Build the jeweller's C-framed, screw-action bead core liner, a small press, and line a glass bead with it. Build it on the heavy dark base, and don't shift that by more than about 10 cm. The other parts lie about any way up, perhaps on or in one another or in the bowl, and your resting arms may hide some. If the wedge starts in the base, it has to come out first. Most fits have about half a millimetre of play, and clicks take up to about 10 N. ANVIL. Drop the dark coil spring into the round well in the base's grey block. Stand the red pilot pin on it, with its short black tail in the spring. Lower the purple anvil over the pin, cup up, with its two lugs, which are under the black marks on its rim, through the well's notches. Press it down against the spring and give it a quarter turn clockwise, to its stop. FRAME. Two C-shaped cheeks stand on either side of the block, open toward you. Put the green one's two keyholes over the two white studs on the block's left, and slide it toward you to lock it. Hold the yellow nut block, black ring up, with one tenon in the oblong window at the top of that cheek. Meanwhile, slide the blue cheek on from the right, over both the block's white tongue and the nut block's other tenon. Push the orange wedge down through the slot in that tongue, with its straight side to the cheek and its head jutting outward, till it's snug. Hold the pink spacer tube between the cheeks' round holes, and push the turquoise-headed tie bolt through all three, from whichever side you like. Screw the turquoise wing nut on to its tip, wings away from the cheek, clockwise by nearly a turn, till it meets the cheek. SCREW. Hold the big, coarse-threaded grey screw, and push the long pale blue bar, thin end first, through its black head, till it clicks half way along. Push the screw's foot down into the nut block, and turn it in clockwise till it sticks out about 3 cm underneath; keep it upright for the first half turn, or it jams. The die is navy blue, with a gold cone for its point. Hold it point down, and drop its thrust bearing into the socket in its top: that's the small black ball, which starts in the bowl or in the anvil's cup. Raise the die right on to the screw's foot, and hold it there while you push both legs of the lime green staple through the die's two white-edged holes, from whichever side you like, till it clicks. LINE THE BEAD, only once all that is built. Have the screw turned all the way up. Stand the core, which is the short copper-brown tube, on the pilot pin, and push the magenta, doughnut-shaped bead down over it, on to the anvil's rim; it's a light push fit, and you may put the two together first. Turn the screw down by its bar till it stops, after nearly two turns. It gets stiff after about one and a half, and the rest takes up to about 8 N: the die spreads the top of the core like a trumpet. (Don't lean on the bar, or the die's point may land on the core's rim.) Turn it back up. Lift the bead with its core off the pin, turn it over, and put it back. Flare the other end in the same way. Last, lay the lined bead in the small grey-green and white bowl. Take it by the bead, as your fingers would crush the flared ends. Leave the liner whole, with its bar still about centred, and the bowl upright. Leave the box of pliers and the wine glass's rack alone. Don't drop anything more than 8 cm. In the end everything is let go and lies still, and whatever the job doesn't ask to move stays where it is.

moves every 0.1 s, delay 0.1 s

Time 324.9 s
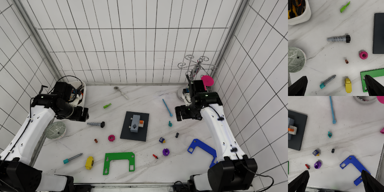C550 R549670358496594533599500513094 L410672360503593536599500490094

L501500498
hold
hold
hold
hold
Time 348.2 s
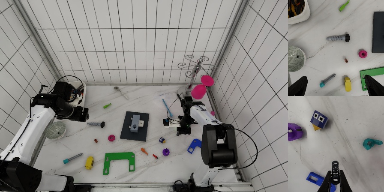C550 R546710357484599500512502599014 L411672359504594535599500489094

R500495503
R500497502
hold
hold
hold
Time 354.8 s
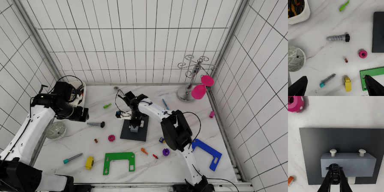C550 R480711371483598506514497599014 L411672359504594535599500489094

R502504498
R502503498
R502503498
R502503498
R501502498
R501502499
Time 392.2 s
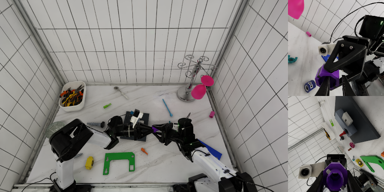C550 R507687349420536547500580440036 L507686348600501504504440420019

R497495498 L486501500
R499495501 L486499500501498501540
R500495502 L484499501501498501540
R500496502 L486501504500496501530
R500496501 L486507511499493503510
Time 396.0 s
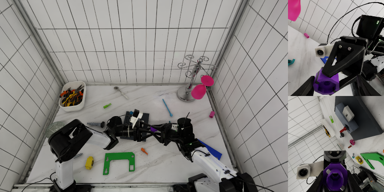C550 R505686348418534545501580441037 L507684347600499503501442418067

L504510509497497502500
L503510508497498502500
L501508505497499502500
L500504502
hold
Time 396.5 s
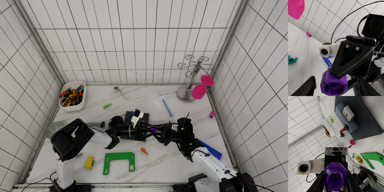C550 R505686348418534545501580440037 L508687349600501504504440420067

hold
L500499501501500499460
L500499500501500499460
L500499500501500499460
L500498499501500499464
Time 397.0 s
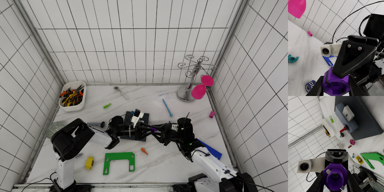C550 R505686348417534545501580440037 L508687349600501505505439421037

L500498499501500499464
L500498499501501499464
L500498500
hold
hold
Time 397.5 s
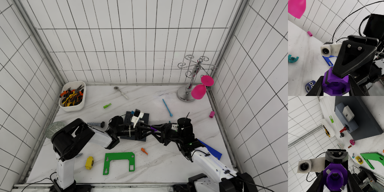C550 R505686348418534545501580441037 L508687349600501505505440420037

L500498499
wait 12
R500500500500500501526
R500500500500500501526
R500500500500500500523
L500503501
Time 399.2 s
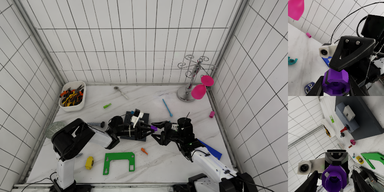C550 R505686348417534545500580441061 L508686349600499504503441419037

L500504501498499502490
L500505501498499502490
R508499495 L500505502498499502490
R515496491 L500504502498499502490
R519494488 L500504502
R512497488 L500502501
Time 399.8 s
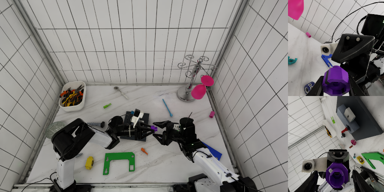C550 R508684348418533547499581441061 L508686348600500504503440420037

R508502488498497499500
R507504488497497499500
R509502490
R508500490
R506500490
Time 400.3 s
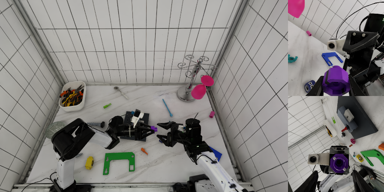C550 R513682345418533547499581441061 L508687348600501504504439420037

R506499491
R506498491
R505498493
R502499494
R500499496
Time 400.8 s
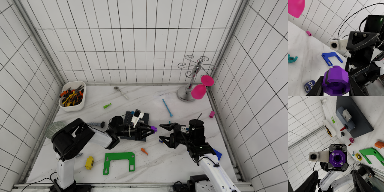C550 R515682343418533546499580440061 L508687348600501504504439420037

R499499497
R500499497
R500498498
R500499498
hold
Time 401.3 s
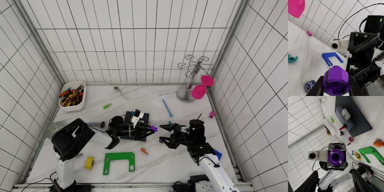C550 R515682342417534545500580440061 L508687349600501504504439420037

hold
hold
hold
hold
L496501504500499508490
L492504508500499516490
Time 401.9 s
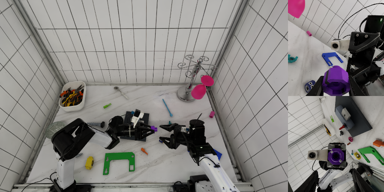C550 R515682342417534545501580440061 L508687349600502504504440420037

L489505511500499522490
L486511514499499526490
L483524513496500530490
L481534509493500533490
L479537507492500534490
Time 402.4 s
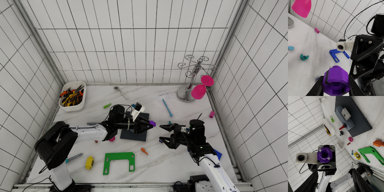C550 R515682342417534545501580440061 L506683354597522507518446418037

L477534504492500534490
L475530504492500533490
L474527503493500533490
L473529503492500533490
L472533502491500534490
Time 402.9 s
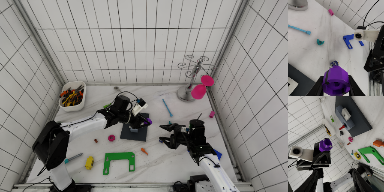C550 R515682342417534545501580440061 L501685360584554508537455419037

L471539502490500535490
L470541500489500536490
L469538499489500535490
L470535498490500535490
L469533498490500534490
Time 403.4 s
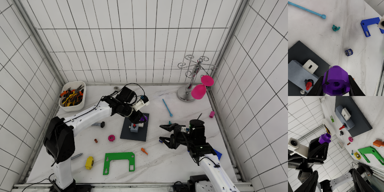C550 R515682342417534545501580440061 L494689366561579509552469420037

L468532497490500535490
L469531495490500535490
L468529494489500535490
L468528493489500534490
L468527492489500531490
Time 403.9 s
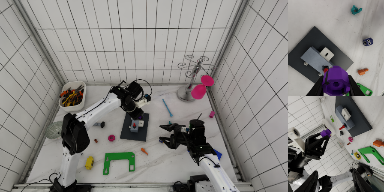C550 R515682342417534545501580440061 L488692371532594509560487421037

L469525489489500528490
L473526486490500523490
L478525485490500518490
L482526486491500515490
L486526489492500512490
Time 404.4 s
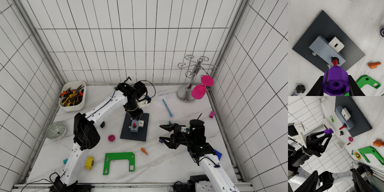C550 R515682342417534545501580440061 L482696372511599506562498422037

L488524490492500511490
L490522490492500509490
L491520489492500508490
L492518489493500507490
L493517489493500507490
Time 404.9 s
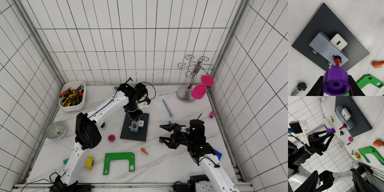C550 R515682342417534545501580440061 L481698372507600505563500422037

L493517489493500507490
L493516490493500506490
L495511493495500504490
L497503497
L498499499
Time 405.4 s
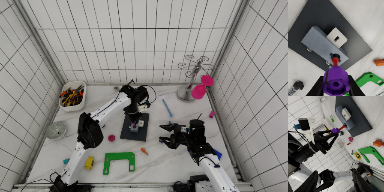C550 R515682342417534545501580441061 L479703370501600499562499422037

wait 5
L501499501
hold
L501499500
hold
hold
L501502501
L501505502501499499490
L501506503
L500509501
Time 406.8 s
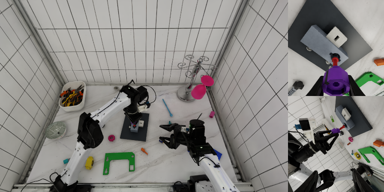C550 R515682342417534545501580440061 L479703370501600499562499422037

L500508501
L500506500
L501504500
L501503501
L500503500
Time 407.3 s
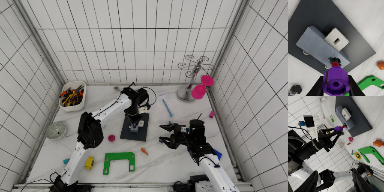C550 R515682342417534545501580440061 L479707370500600498562499422037

L500502500
L500502500
L500501500
L501499500
L501500501
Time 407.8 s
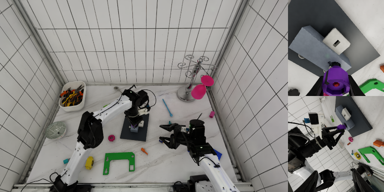C550 R515682342417534545501580440061 L479711370500600498562498422037

hold
L500499500
L500500500
hold
L501497499
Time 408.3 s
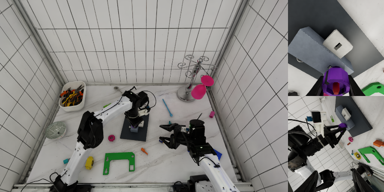C550 R515682342417534545501580440061 L479714370499600498562499422037

L501493499
L501492499
L500492499
L500492498
L501492499
L501492499
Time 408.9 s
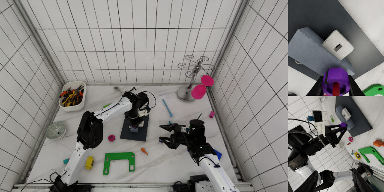C550 R515682342417534545501580440061 L479714370500600499562500421037

L501495499
L500498499
hold
hold
hold
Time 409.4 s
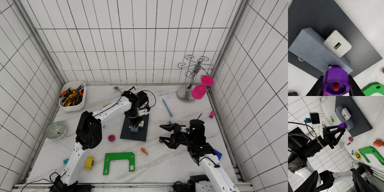C550 R515682342417534545501580440061 L479712370501600500562499422037

L500504499
L499506499
L499509500
L500510501
L500512501499499500490
L500515501
L500513500
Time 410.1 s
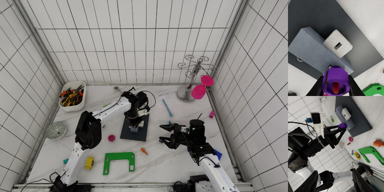C550 R515682342417534545501580440061 L479713370501600500563499422037

L501511500
L500509500
L500508500
L500508500
L500508500
L500508500
L500507500
L500507500
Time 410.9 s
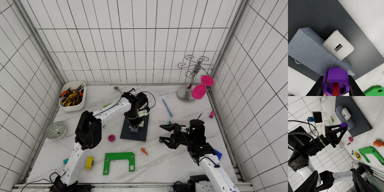C550 R515682342417534545501580440061 L479715370502600500563499422037

L500506500
L500506500
L500506500
L500506499
L500504500
L500503500
L500502499
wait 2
L500501499500508501490
L500501499500516501490
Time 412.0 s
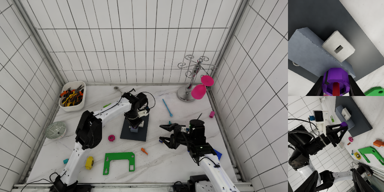C550 R515682342417534545501580440061 L479716370501600499563498422037

L500501500500523501490
L499501501500527500490
L499501501500529500490
L500501500500530501490
L500501500500531501490
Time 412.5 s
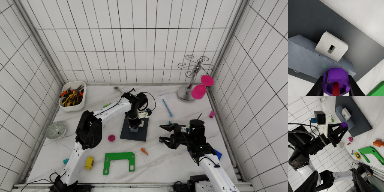C550 R515682342417534545501580440061 L479716370501600499542498409037

L500501500500531501490
L499501500500531501490
L500501500500531501490
L500501500500531501490
L499501500500531501490
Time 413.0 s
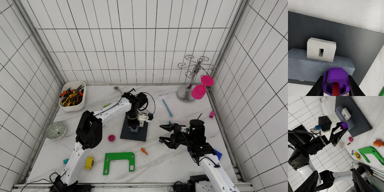C550 R515682342417534545501580440061 L479716370501600499508499400037

L499501500500531501490
L499501500500531501490
L499501500500531501490
L499501500499531501490
L499501499499531501490
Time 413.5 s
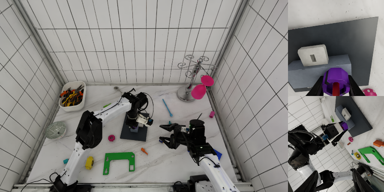C550 R515682342417534545501580440061 L479716370501600499473499404037

L499501499499531501490
L500501499500531501490
L499501499500530501490
L499501499500530501490
L499501499500531501490
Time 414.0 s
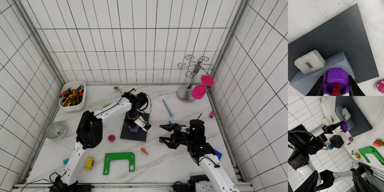C550 R515682342417534545501580440061 L479716370501600498442499418037

L499501499500531502490
L498501499500531502490
L498501500500531502490
L497501500500531502490
L497501500499523502490
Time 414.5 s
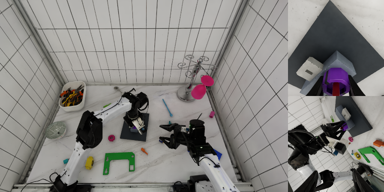C550 R515682342417534545501580440061 L479716370501600498419500441037

L500500500500500500490
hold
hold
hold
L501501499500502500518
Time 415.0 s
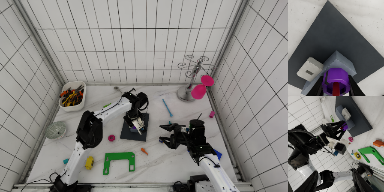C550 R515682342417534545501580440061 L479716370501600498419499442037

L501502498500503500518
L501487497500502500517
L499470496
L495456488501496502512
L490446479502490504512
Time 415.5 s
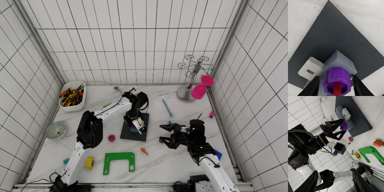C550 R515682342417534545501580440061 L480715371501600499418500442056

L482456467502483507506
L478460463505478508500
L474470462507475508500
L475480466508473508500
L478488471509472508500
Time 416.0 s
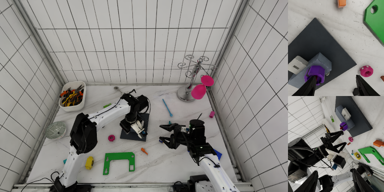C550 R515682342417534545501580440061 L474708357491600497431492428065

L480492474511472507500
L481493474512472507500
L481493474512472506500
L483492475513471505500
L482494475512471506500
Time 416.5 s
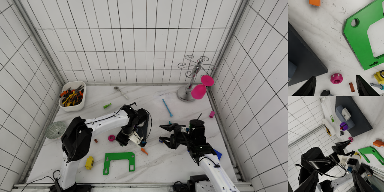C550 R515682342417534545501580440061 L466713343478598496458487410065

L488490486511479503500
L489490488510481503500
L490490488510482503500
L488490486510483503500
L492488490509488502500
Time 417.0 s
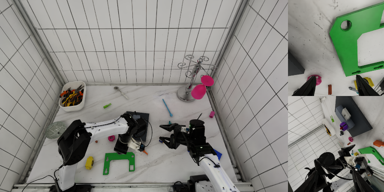C550 R515682342417534545501580440061 L461716334471596496483490402065

L493487494508489501500
L493487496508490501500
L492487495507491501500
L493487495507492501500
L494486496507493501500
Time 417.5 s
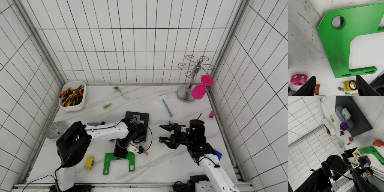C550 R515682342417534545501580440061 L458718329467594495496493400065

L495487496507494501500
L494487496506494501500
L494487497506495500500
L496485500506496499500
L498484501506498499500
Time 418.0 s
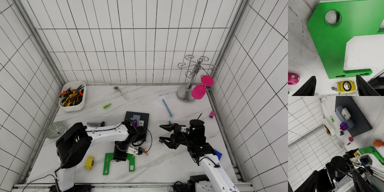C550 R515682342417534545501580440061 L457720326465593494504495400065

L499484503505499499500
L499484503505500499500
L498484503505500499500
L498484503505500499500
L498486503504500499500
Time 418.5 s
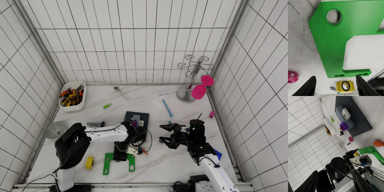C550 R515682342417534545501580440061 L457718326466594495505497400065

L497491501
L496496500
L497498500
hold
hold
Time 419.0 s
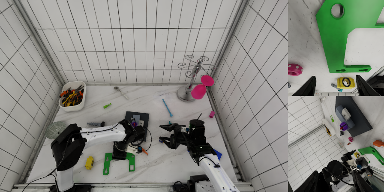C550 R515682342417534545501580440061 L456716327466594498505500400065

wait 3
L499508501
L497515501
L496520501
L497518501
L499517503
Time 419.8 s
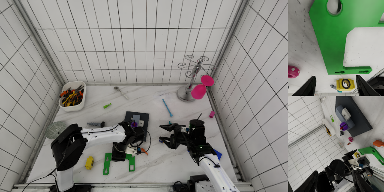C550 R515682342417534545500580440061 L455718326465594498505499400065

L499517503
L497518502
L496518502
L496518503500500501500
L496519503
